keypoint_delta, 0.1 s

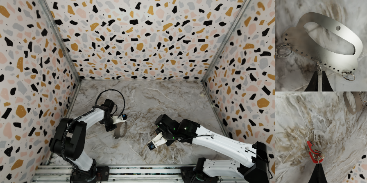R 135 725 289, -26 92 31, -54 -40 74, 2. L -149 844 389, 19 98 7, 36 -1 -93, 8. Camera 875, 1 76 64, 100 -2 0

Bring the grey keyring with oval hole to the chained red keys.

R500500500497498503502502497 L500501505498500504501500496
